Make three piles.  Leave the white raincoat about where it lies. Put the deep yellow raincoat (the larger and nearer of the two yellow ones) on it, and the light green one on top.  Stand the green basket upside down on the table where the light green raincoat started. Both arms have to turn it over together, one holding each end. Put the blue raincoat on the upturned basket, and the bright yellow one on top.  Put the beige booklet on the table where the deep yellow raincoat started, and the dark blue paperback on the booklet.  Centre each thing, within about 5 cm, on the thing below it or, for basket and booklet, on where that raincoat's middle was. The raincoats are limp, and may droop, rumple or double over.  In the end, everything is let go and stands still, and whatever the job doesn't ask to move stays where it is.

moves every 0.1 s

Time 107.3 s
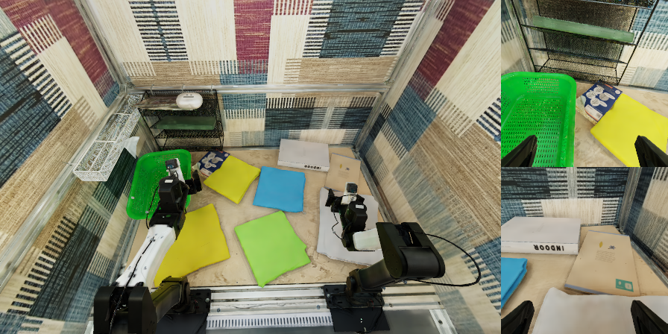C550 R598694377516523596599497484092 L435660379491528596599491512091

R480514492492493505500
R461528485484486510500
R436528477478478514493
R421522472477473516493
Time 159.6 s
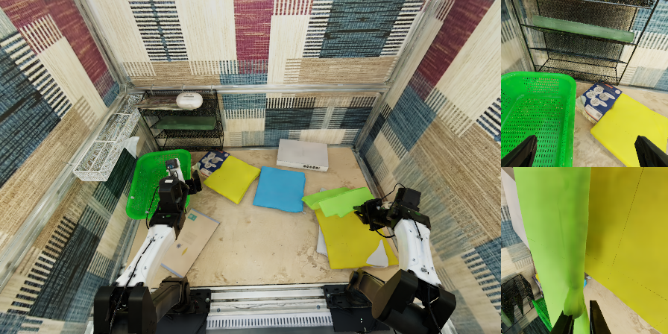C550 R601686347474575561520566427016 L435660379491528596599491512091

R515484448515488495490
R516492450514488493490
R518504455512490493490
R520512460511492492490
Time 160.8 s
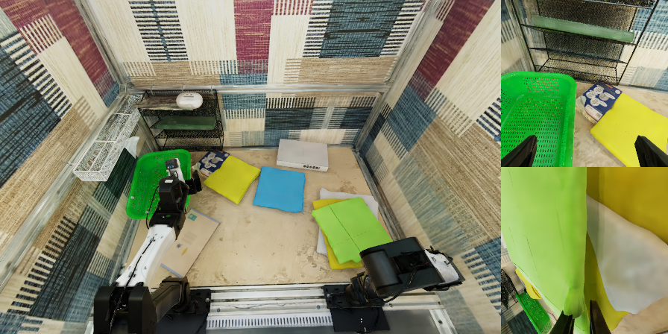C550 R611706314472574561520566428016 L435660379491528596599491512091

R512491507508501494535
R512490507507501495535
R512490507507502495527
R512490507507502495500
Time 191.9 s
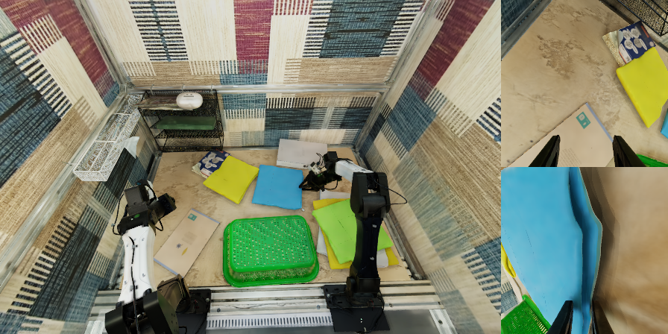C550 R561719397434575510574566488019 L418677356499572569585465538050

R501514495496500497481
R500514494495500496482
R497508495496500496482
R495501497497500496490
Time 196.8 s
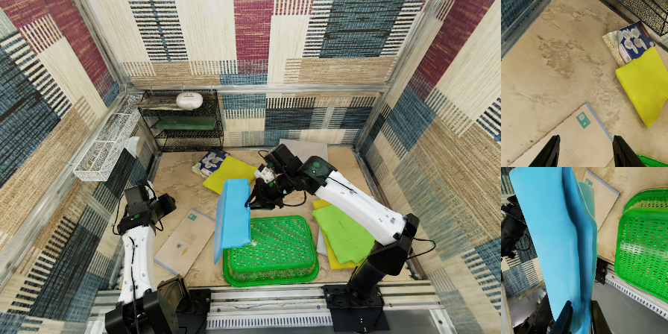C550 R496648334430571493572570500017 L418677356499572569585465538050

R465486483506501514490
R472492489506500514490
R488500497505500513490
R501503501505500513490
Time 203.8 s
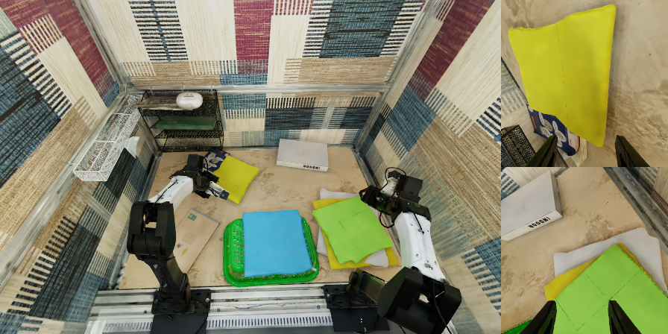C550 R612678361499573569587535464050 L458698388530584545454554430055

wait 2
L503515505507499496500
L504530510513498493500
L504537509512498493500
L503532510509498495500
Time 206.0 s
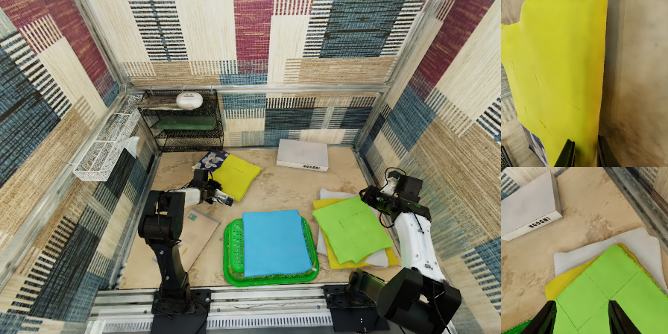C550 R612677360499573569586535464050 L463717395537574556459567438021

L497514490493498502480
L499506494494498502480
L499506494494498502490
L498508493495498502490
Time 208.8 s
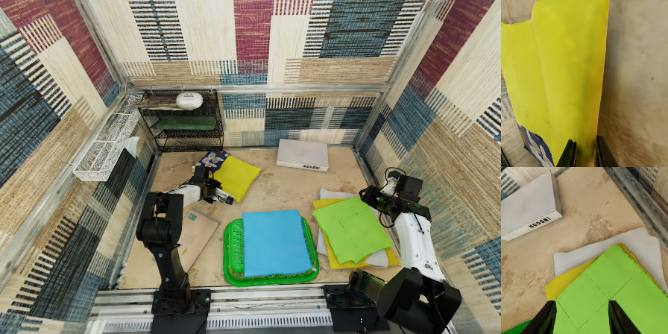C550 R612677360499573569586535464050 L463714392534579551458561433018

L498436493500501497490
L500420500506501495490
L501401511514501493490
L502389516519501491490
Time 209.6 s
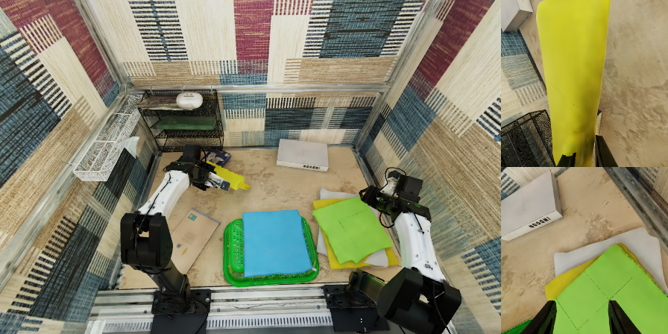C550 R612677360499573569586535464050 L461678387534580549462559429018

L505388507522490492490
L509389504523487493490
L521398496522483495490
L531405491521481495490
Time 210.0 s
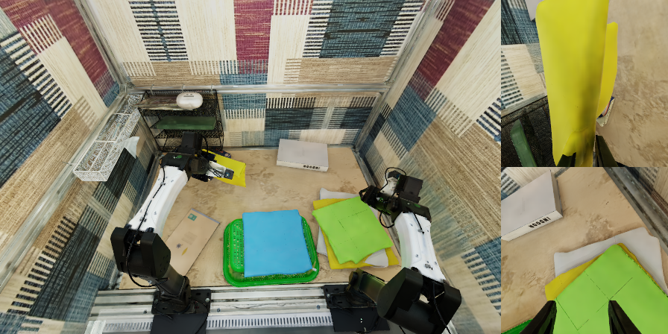C550 R612677360499573569586535464050 L465659384527577558470564429018

L541418484520478495490
L544427480519475495490
L546437476517474495490
L545443476516472494490
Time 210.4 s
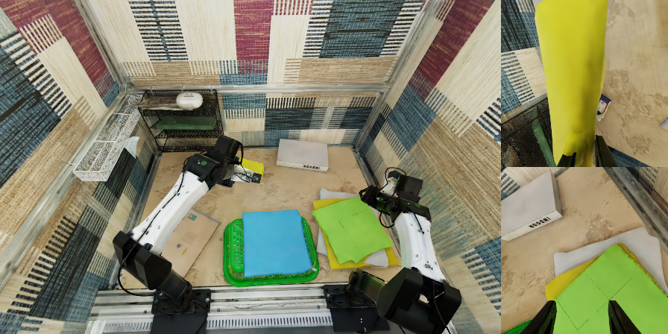C550 R612677360499573569586535464050 L485649372513576564475565428018

L548449481516473492490
L552457484514473491490
L555464488514476489490
L555466491515478486490
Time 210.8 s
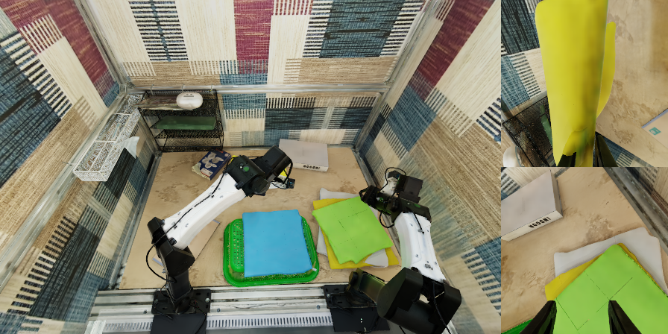C550 R612677360499573569586535464050 L506646363499573569483568428017

L546475496515481483490
L539483500514483481490
L522495499512486484490
L512503497510488485490
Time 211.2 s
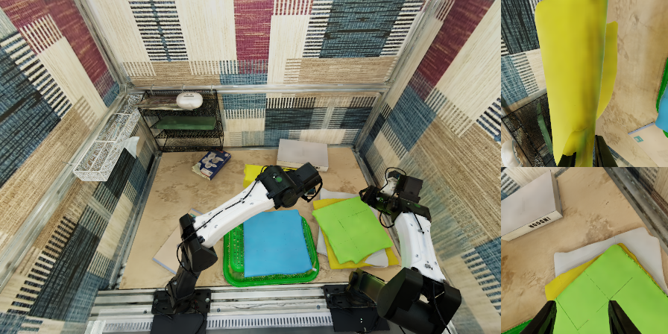C550 R612677360499573569586535464050 L518652358492570571491571430017

L502505486509490487490
L498500477509491486490
L499482464511492482490
L502471455512493480490
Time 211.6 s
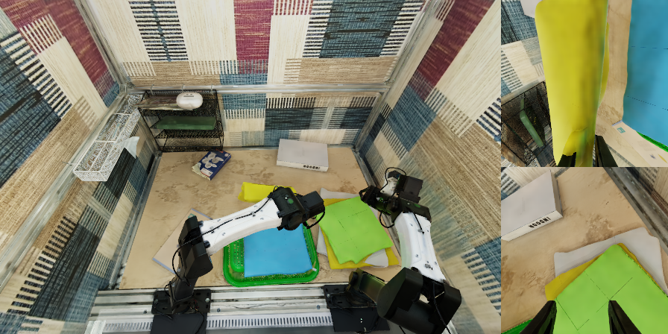C550 R612677360499573569586535464050 L516664346485570570489569428017

L506469448510493479490
L507474443508494480490
L508485444505494481490
L508494445504494482490
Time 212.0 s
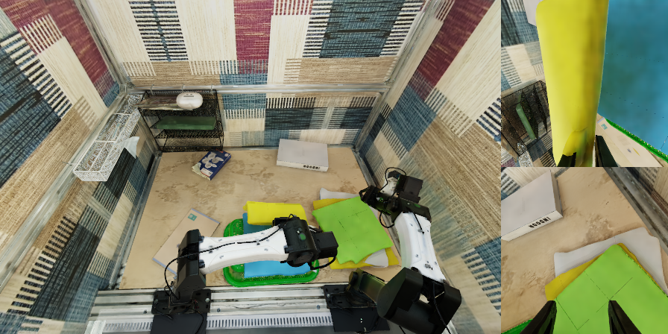C550 R612677360499573569586535464050 L520664324490569572493572431017

L509505449502495482490
L511515451500495483490
L510525460499496486490
L510530466497496487490
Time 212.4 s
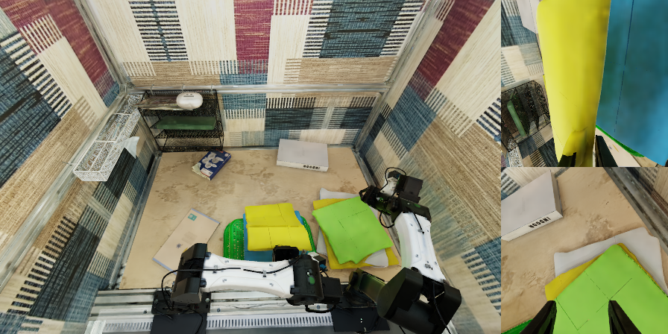C550 R612677360499573569586535464050 L519671307493568573495573432017

L510531475497497489490
L512528481496497489490
L513519488497497489490
L513513493497497489490
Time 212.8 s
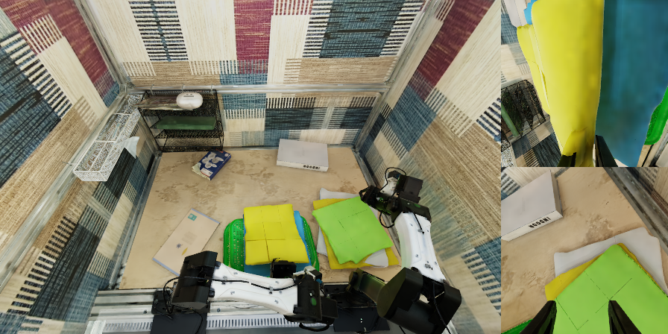C550 R612677360499573569586535464050 L518681302491568573494573432017

L513505497497498489490
L513501498497498489490
L513497498497498489534
L513496498497498490534
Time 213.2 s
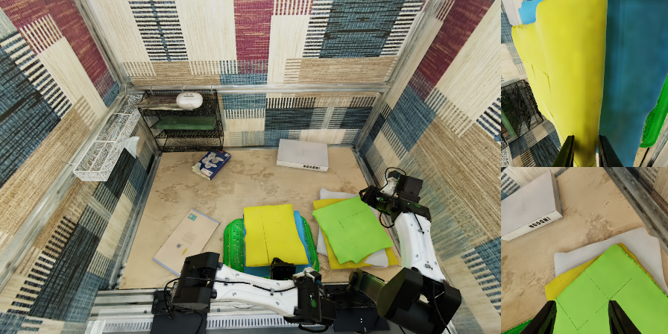C550 R612677360499573569586535464050 L518683301491568573495573432036

L513496499497499490527
L513496499497499490500
L512496499497499491500
L509495499497499493500
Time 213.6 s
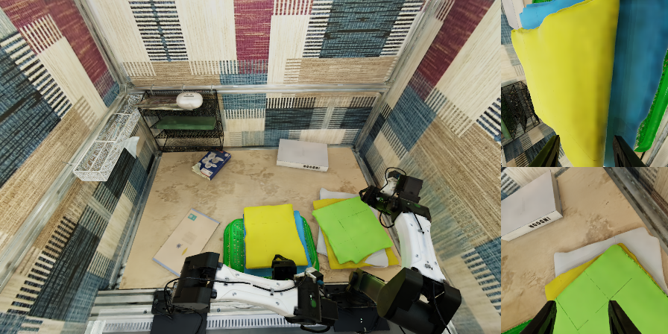C550 R612677360499573569586535464050 L520683301494569572499572431050

L506494500498499494500
L504494501499499496500
L501494501
L500495501
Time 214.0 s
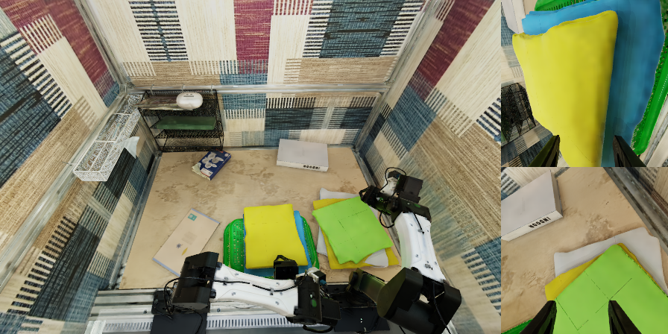C550 R612677360499573569586535464050 L522683300496570571501571430050

L499496501
L498497501
L498499501
L498500501
L498500501
L498500501
hold
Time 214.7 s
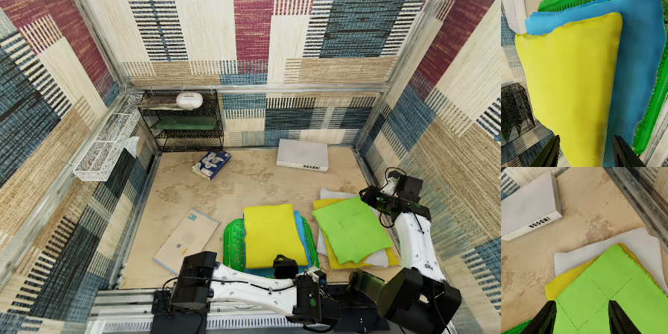C550 R612677360499573569586535464050 L522682300497570571502571430050

hold
hold
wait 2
L498493488489503503500
L495487476478505505500
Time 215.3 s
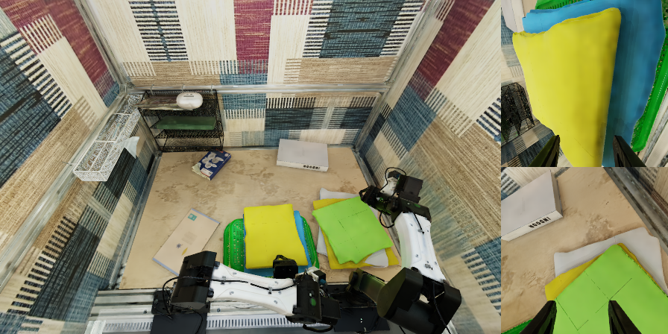C550 R612677360499573569586535464050 L522681299496573568501568427050

L497465487477508500500
L497448503480510494500
L487449534488509492494
L479457555493507493494
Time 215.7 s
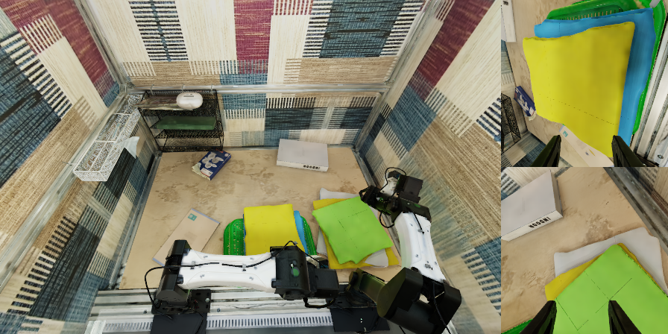C550 R612677360499573569586535464050 L519664304506584554505554416047

L475475568498506496491
L477490573501507498495
L481503574504508500493
L485507576506508499495
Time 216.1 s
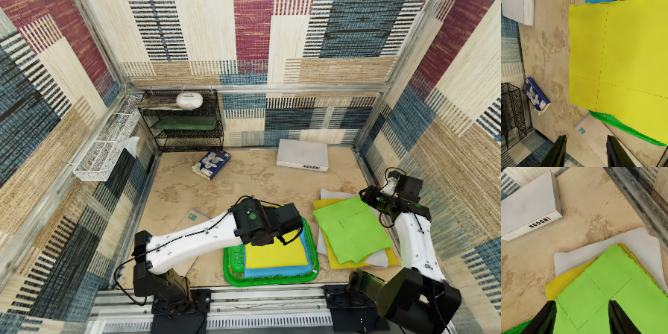C550 R612677360499573569586535464050 L505659330505584554510554416037

L488509579508508498492
L489509581511509497495
L490511583513510497493
L489511585515511497495
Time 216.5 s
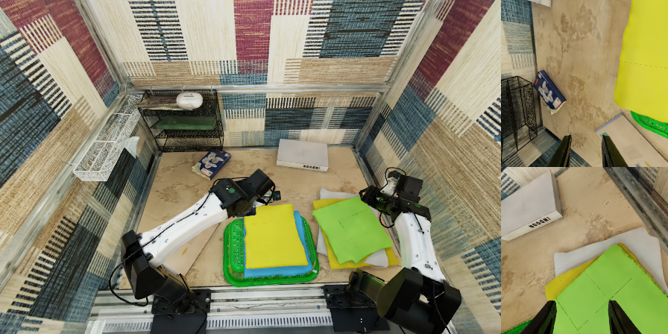C550 R612677360499573569586535464050 L492664354503580559511559420028

L489511587518512498492
L489511588520513499495
L490516588521515501493
L490521589521516503495
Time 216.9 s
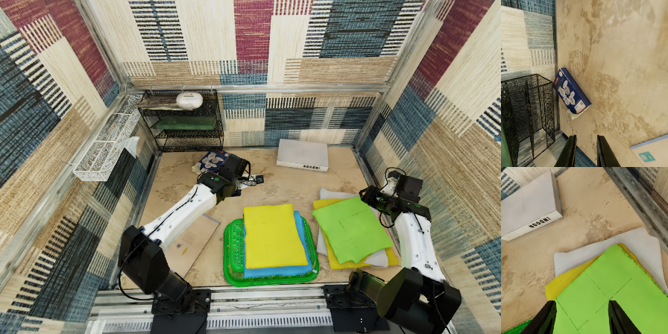C550 R612677360499573569586535464050 L481669379504572569507569428019

L489529587520516506493
L487532585521516507500
L487539580520516508494
L487544576519516509500
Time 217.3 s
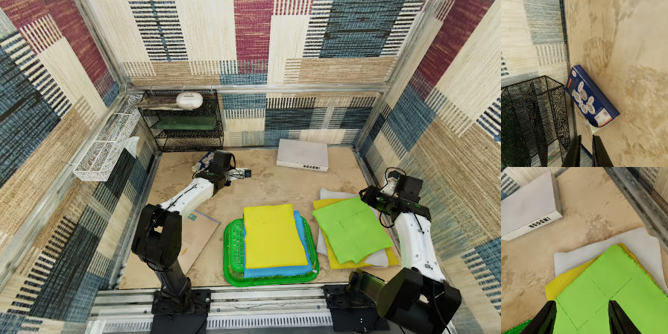C550 R612677360499573569586535464050 L470683402503565576496576436011

L489546567516515509500
L490545559515514509500
L494536546512512507500
L496527539511510505500
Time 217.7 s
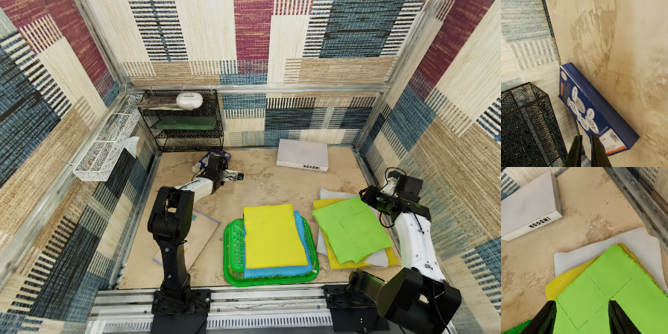C550 R612677360499573569586535464050 L462702415503562578484578439010

L503510528510508502500
L508497522510507500500
L511491517510506499500
L511492514508506499500
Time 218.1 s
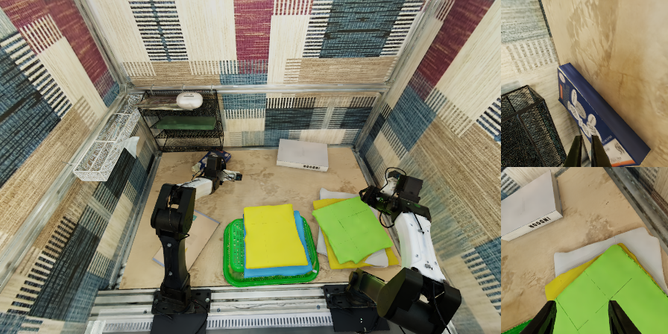C550 R612677360499573569586535464050 L461704419504560580481579442010

L510495512507505499500
L509497511506505499500
L507498510505503499500
L505500507504502499500
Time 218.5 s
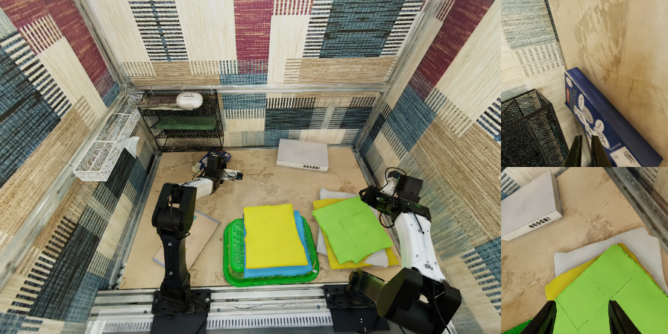C550 R612677360499573569586535464050 L463703421507557582479581445010

L503499504503501500500
L502498502
L501499501
hold
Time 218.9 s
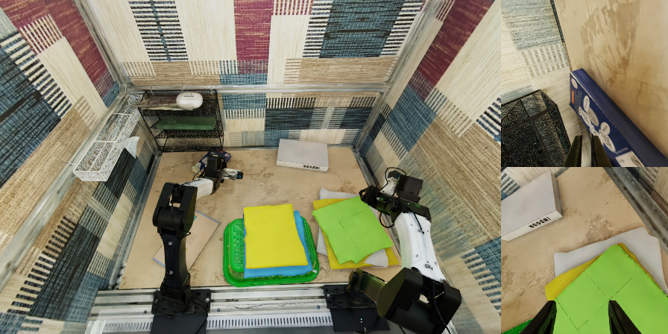C550 R612677360499573569586535464050 L463702422508554584479583448010

L500502498
L500502498
L500503498
L499503498
L499503498
L499503499
L499503498
L501512506
L503521514500499500500
L505531519
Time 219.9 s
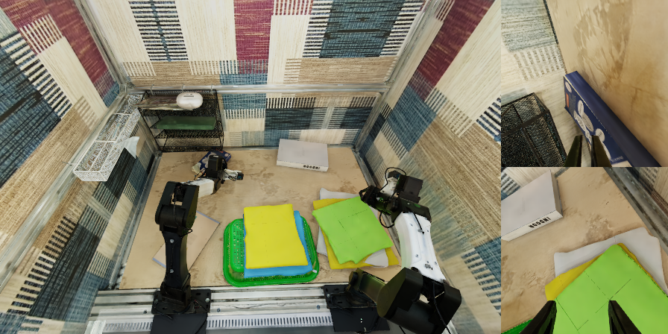C550 R612677360499573569586535464050 L464708424508556583478582447010

L507532521500500499500
L507521522
L507511525503500499500
L503503527504499499500
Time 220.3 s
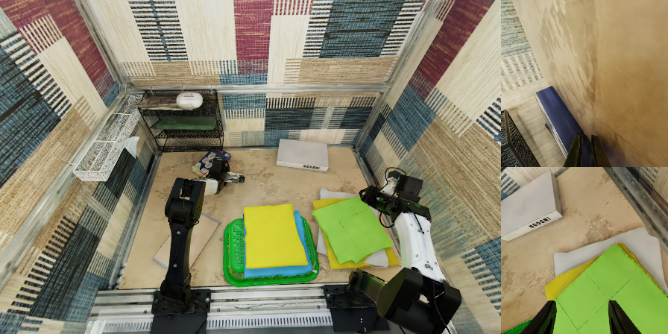C550 R612677360499573569586535464050 L465719428507559581478580444010

L499502526504498499500
L487503522501493499500
L477504519500489500500
L470505519498483500500
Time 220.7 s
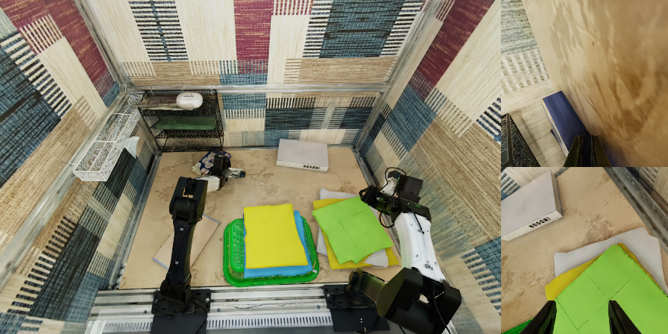C550 R612677360499573569586535464050 L465719436506555583480582447010

L467505520497479500500
L466506519497476500500
L462507516497474501500
L459508513496473501500
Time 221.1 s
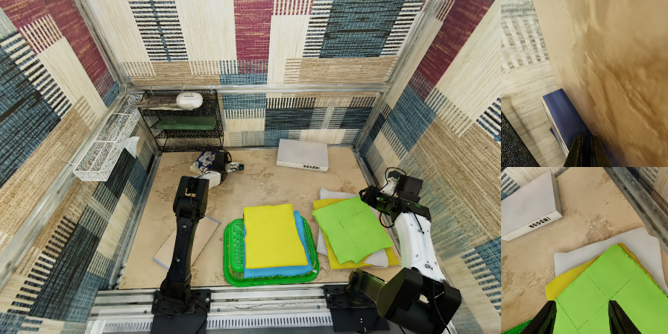C550 R612677360499573569586535464050 L459719444491555583491582444010

L457508511496472502500
L457505513497472501500
L457502514499473501500
L456501510500477501500
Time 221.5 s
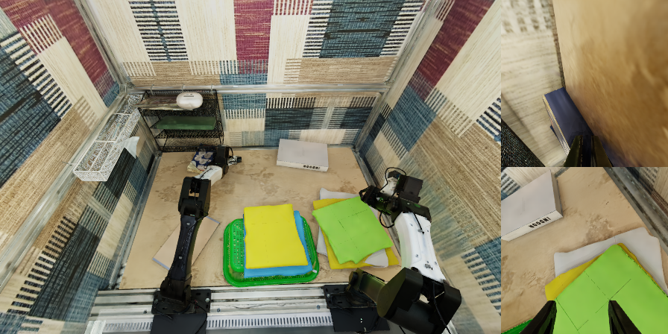C550 R612677360499573569586535464050 L453718451474554580502583444010

L454500505500480501500
L453501498499485501500
L452501495500487501500
L451503492499490501500
